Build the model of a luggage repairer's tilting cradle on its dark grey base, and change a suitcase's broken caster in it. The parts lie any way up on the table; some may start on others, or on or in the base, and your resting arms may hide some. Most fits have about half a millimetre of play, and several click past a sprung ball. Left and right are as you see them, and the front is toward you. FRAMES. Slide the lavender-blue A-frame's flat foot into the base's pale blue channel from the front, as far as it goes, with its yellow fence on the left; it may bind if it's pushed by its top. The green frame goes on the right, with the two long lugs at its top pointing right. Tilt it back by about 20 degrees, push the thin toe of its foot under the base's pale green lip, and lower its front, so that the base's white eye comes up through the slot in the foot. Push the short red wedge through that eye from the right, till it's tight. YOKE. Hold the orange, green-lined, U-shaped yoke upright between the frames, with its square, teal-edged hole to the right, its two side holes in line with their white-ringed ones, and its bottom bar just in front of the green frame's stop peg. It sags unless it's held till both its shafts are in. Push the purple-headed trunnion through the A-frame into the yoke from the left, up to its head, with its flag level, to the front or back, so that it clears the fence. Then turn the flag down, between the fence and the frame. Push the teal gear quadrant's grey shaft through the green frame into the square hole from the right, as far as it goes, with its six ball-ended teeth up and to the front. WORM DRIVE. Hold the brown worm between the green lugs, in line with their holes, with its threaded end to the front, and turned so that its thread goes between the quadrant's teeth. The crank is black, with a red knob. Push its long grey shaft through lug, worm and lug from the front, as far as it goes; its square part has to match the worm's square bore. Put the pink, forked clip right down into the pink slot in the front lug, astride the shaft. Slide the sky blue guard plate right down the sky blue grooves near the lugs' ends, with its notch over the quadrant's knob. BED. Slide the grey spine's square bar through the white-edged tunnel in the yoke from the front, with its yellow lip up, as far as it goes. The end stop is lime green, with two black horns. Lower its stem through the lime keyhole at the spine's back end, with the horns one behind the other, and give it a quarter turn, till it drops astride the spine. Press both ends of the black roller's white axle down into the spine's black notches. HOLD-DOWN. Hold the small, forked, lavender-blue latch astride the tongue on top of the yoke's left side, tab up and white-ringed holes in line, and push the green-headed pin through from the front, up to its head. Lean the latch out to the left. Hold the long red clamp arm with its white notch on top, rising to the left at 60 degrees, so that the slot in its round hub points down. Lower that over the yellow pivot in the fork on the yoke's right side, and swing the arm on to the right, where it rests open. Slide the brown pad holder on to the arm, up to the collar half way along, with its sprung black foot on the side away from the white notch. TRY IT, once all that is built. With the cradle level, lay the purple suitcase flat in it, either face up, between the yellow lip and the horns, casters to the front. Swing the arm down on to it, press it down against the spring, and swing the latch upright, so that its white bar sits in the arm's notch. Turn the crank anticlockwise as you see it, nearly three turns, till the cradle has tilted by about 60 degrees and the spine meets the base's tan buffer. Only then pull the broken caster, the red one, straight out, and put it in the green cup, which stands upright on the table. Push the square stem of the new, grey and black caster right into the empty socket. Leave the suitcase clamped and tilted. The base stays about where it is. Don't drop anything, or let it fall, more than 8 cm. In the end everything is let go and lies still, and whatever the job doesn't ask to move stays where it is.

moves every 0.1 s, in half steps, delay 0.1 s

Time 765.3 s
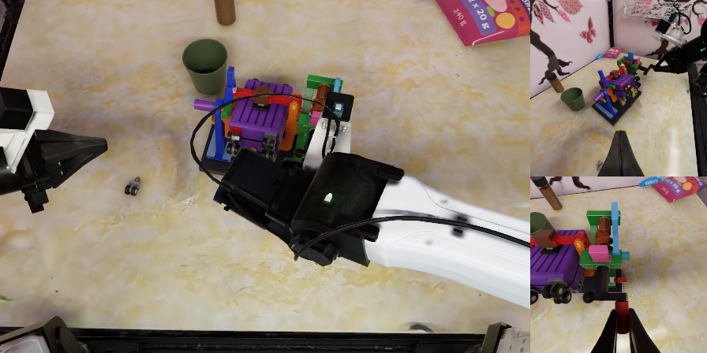C566 R525636312520572567597497474014 L454624312585529545547500412000

R480482505505498505500
R482488504
R480488505
R476490505
